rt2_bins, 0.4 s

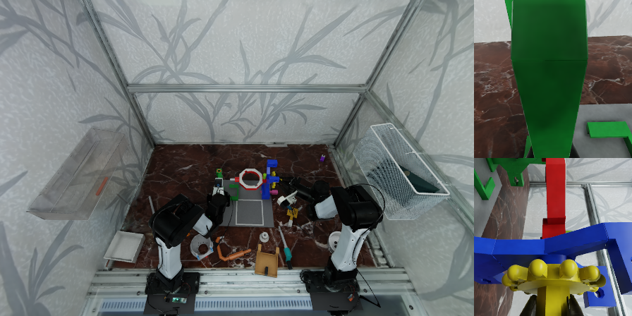R 384 -136 139, 54 84 2, -1 -2 100, 24. L 386 138 68, 96 -2 -28, -3 -100 -3, 14. Camera -111 61 894, 64 -1 -77, -1 -100 0

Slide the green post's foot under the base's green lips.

0 128 128 128 128 128 128 255 128 124 126 129 128 128 255
